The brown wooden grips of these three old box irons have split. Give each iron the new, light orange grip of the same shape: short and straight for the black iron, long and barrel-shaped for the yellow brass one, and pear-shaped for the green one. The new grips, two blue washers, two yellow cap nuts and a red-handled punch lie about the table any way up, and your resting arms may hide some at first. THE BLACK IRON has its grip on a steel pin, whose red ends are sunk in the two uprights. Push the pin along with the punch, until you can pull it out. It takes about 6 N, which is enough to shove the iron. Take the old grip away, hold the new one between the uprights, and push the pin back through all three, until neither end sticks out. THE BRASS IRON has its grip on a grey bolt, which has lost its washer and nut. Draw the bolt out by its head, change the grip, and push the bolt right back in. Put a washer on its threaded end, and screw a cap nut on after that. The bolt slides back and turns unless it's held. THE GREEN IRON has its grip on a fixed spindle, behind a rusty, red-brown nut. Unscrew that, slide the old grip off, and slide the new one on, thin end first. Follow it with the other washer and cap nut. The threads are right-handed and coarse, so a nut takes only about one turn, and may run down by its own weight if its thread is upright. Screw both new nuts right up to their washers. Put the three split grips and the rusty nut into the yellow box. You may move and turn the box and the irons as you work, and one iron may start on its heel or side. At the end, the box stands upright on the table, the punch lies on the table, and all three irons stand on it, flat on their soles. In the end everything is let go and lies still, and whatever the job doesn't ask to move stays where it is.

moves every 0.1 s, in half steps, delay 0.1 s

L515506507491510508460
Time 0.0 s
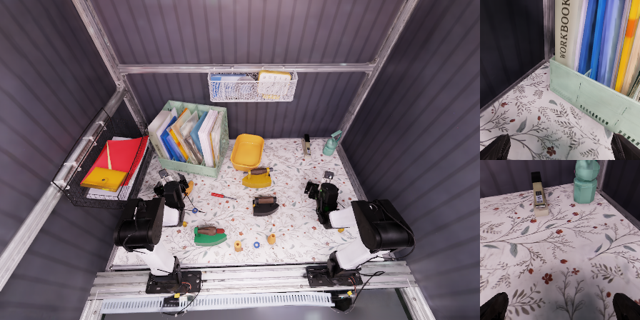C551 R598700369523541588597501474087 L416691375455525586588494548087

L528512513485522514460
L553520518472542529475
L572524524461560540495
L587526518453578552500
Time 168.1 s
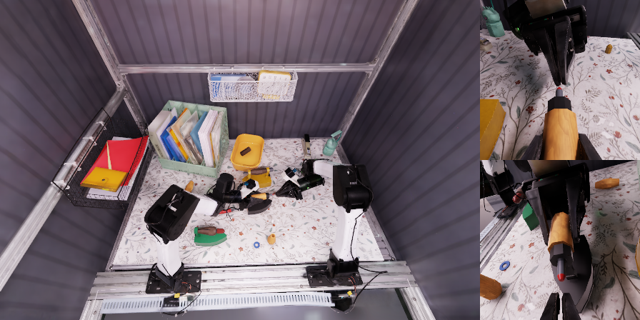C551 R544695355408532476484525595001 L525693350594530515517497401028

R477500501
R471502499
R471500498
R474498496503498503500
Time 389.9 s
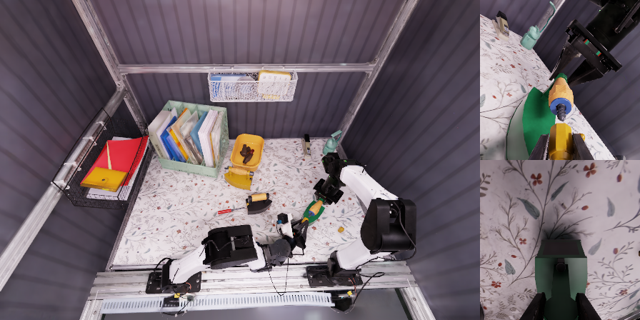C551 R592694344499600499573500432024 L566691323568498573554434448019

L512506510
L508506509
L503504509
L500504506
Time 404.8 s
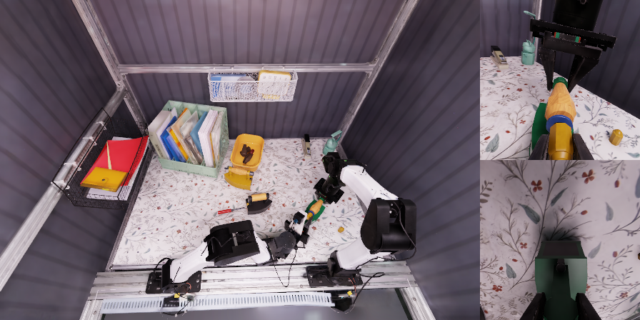C551 R592694345501600500572500431024 L572691327570499571571488430019

R495500494 L506500506601496608500
R495500494 L506500506599496608500
R497500495 L506500506599494608500
R497500495 L506498506600494606500
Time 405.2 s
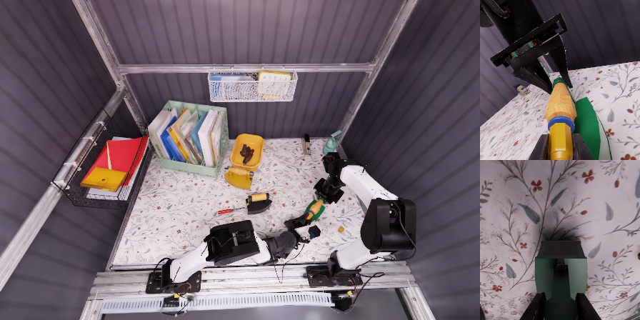C551 R592694345501600500572500431024 L574692326570500571560555442019

R495500494 L506498508600494606500
R495500494 L506496508600494604500
R495500494 L506496506600494604500
R495500494 L506496506589494592500
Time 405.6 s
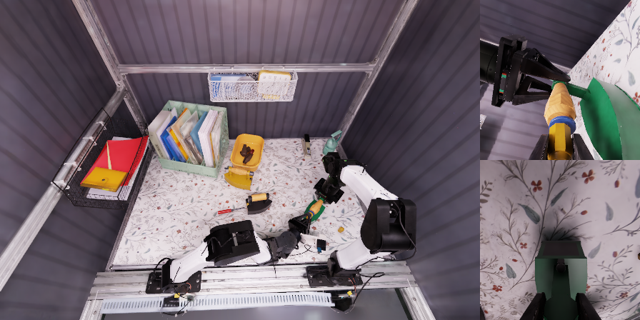C551 R592694345501600500572500431024 L575694326570501571519596481019

R495500494 L505496506580494581500
R495500494 L505496506555496554500
R497500495 L505496506536496534500
R497500495 L505496506518496516500
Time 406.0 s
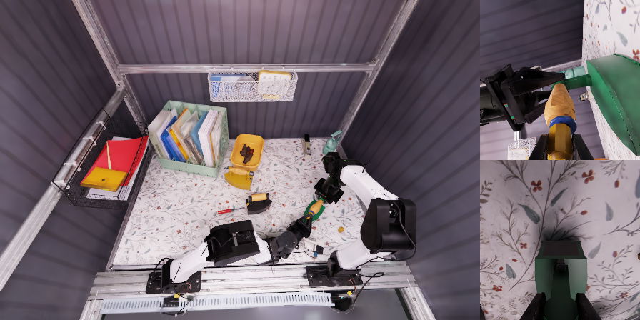C551 R592694345501600500572500431024 L575696326570501572481597517019

R495500494 L505496506508498507500
R495500494 L505496506
R495500494 L505496506
R495500494 L505496506
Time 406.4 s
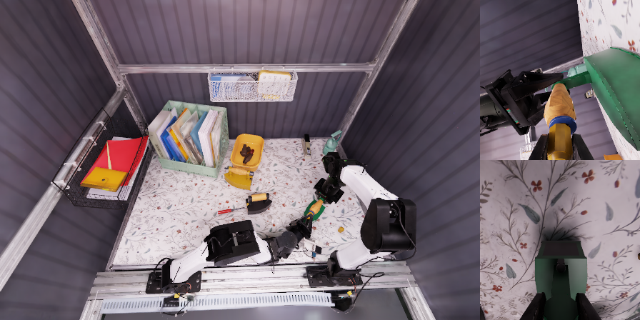C551 R592694345501600500572500431024 L575697326570501572475594523019

R495500494 L505496506
R495500494 L505496506
R495500494 L505496506
R495500494 L505496506
R495500494 L505496506
R495500494 L505496504
R495500494 L505496506
R495500494 L505496506
R495500494 L503498503499498498500
R495500494 L500500500500500500500
R495500494
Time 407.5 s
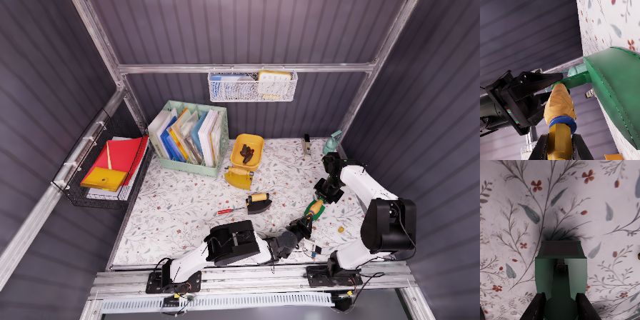C551 R592694345501600500572500431024 L575697326570501572474594524019

R495500494 L500502500
R495500494 L500502500498500499517
R497500495 L500502500497500497517
R497500497 L498500501497498497511
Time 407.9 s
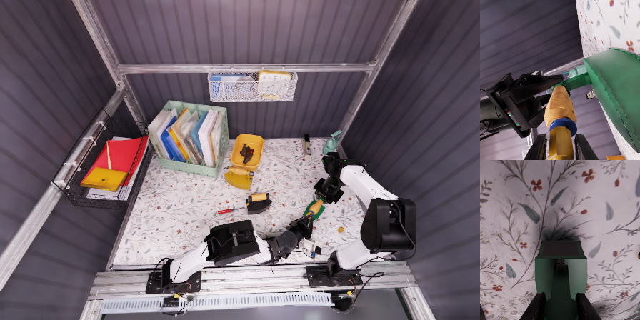C551 R592694344500600499573500431024 L575697326571502570473593525029

R506500502 L491500503497494497500
R511500505 L490500505497494497500
R511500505 L490500505497494497500
R511500505 L491500503478494477500
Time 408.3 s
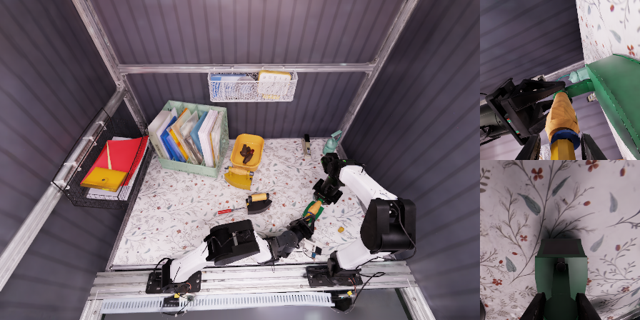C551 R590694343498600498573500431024 L576697326572502569474593525034

R511500505 L491500503460496459500
R509500505 L491500501432498429500
R508500507 L492498500412498406500
R508500507 L493498496395500391500
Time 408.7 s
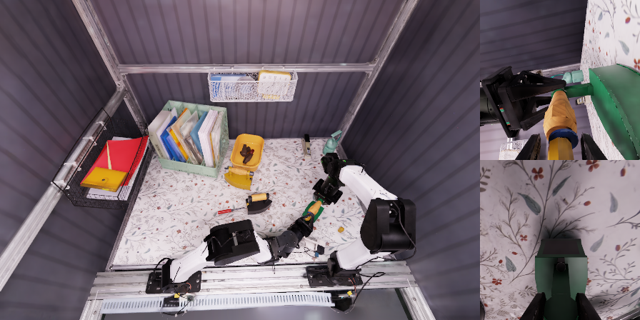C551 R590694343498600498573500432024 L576696326571502570493600504034

R508500507 L494498494388500380500
R506500506 L494500492383502377500
R506500506 L492500493382502374500
R506500506 L493504496379504375500
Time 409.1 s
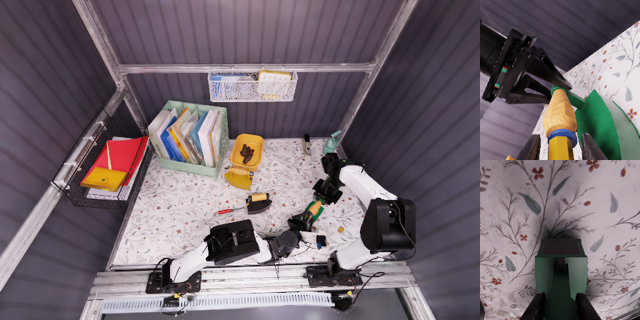C551 R590694343498600498574500432024 L576693326571500571545577455034

R506500506 L493506496379504375500
R506500506 L493508496379504375500
R506500506 L494508494377504375500
R506500506 L494510494379504377500
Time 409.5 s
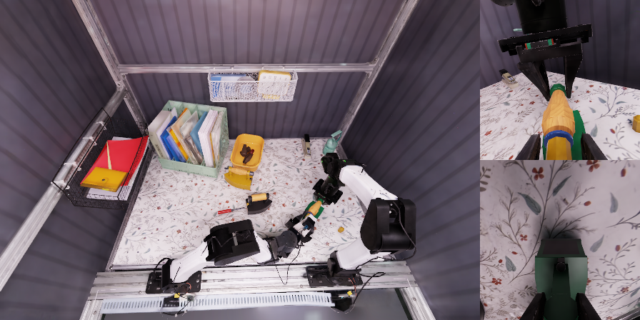C551 R591694343498600498574500432024 L574690327570499571571504430034

R505500506 L493510496379504377500
R505500506 L493512496379504377500
R505500506 L493512496379504377500
R505500506 L493512496380504378500
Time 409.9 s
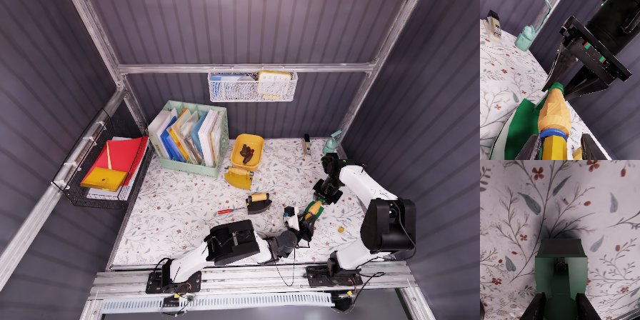C551 R591694343498600498574500432024 L572690329570498572549428451034

R505500506 L494512494380504380500
R505500506 L494514494388504388500
R503500503 L495512494397504398500
R503500503 L495514494425504425500
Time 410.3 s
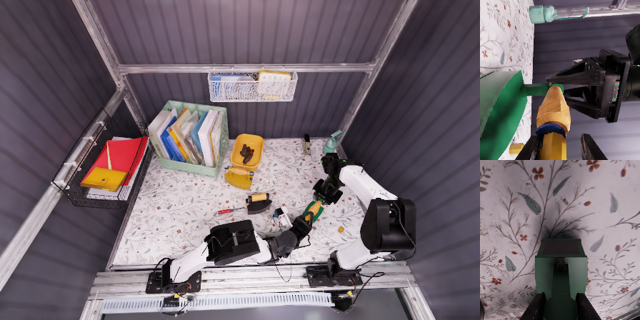C551 R591694343498600498574500432024 L571692331569498572495400502034

R504500501 L495512494449502449500
R504500501 L496512493471500472500
R503500503 L496512493485500487500
R503500503 L496512493493500496478
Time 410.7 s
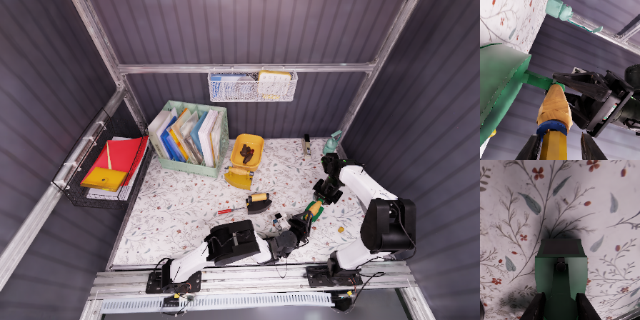C551 R591694343498600498574500432024 L570693331569499572469409528034

R504500501 L496512493496500499478
R504500501 L496510493500500500488
R503500503 L495502496500498500494
R503500503 L495504496502498501494
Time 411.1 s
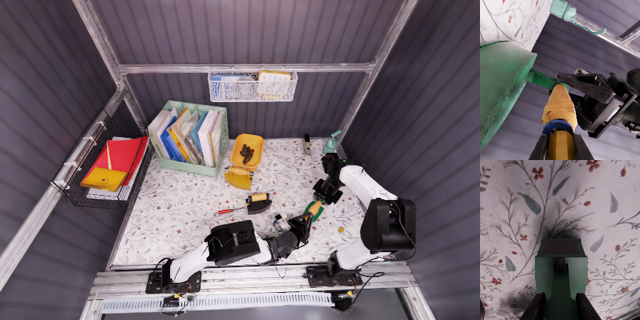C551 R591694343498600498573500432024 L571695331569500572468410531019

L495504496502498501494
L495504496518498518504
L495504496534498533500
R503500503 L496504501557496559500
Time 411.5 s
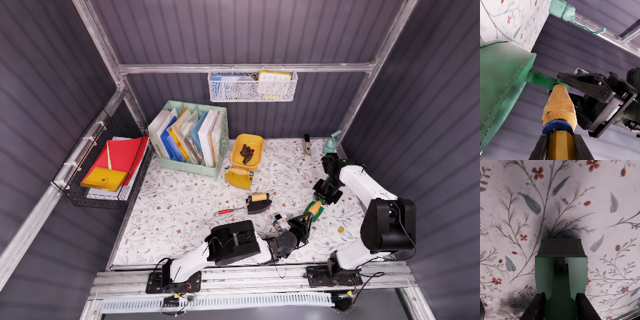C551 R591694343498600498573500432024 L571694331569499572470409528019

R503500503 L494504505576494580500
R503500503 L494502505591494593500
R503500503 L494502505597494601500
R503500503 L494502505602494604500
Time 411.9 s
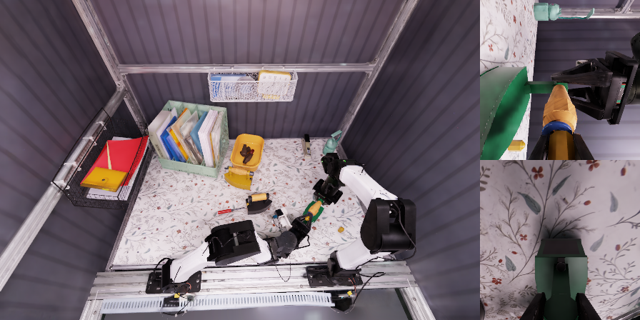C551 R590694343498600498573500432024 L571693330570499572503400496019

R503500503 L494502505603494607500
R503500503 L494502505605494607500
R503500503 L494500505605494607500
R503500503 L497500503605494607500
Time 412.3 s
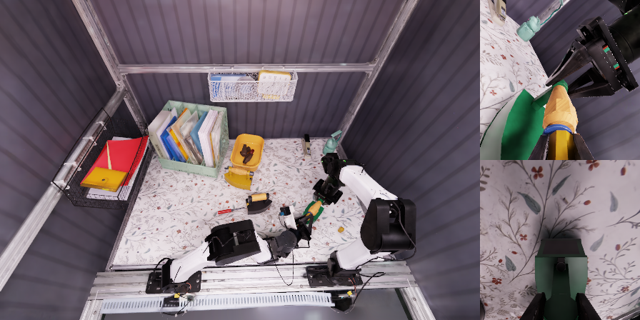C551 R590694343498600498573500432024 L572692330570499571548426452019

R503500503 L497500503605494607500
R503500503 L497498503605494607500
R503500503 L497498503605494607500
R503500503 L497498503605494607500
